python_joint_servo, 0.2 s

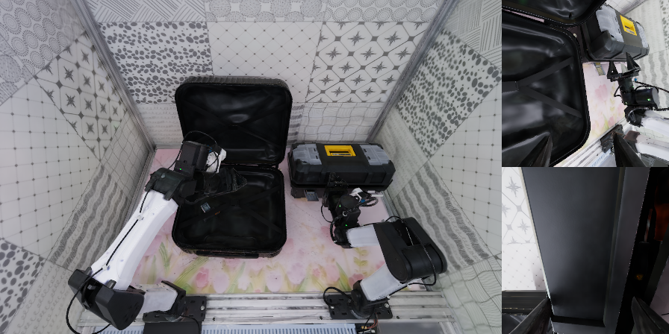R joints 10 92 23 65 12 91, 411 -268 152, 99 -4 -11, -11 0 -99, 74. L joints -25 76 85 -55 25 -32, 294 99 313, 38 -66 -65, -18 -74 64, 55. Camera -104 58 895, 62 -1 -78, -1 -100 0
right.servo_j([0.166, 1.610, 0.398, 1.129, 0.210, 1.582])
right.gripper.move(0.074)
left.servo_j([-0.435, 1.334, 1.489, -0.953, 0.439, -0.550])
left.gripper.move(0.055)

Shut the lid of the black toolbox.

right.servo_j([0.207, 1.277, 0.350, 0.762, 0.256, 1.615])
left.gripper.move(0.056)
